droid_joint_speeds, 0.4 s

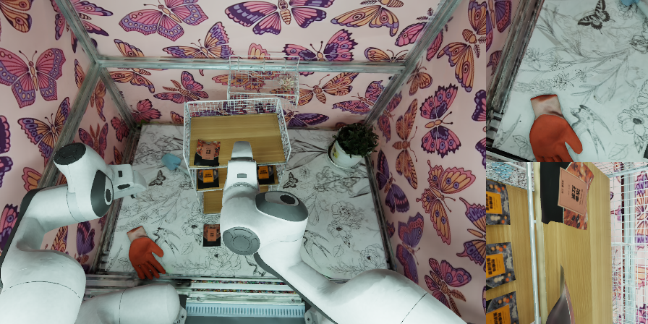R joints 28 -33 20 -145 -53 144 39, 353 23 466, 83 1 -55, 55 1 83, 5. L joints 12 -39 7 -158 5 119 41, 312 411 318, 0 0 -100, 33 -94 0, 78. Camera 0 20 1133, 49 0 -87, 2 -100 1

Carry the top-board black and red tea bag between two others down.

[0.06, 0.21, 0.25, -0.27, 0.03, 0.08, 0.47, 1.00, 0.00, 0.00, 0.00, 0.00, 0.00, 0.00, 0.00, 0.00]
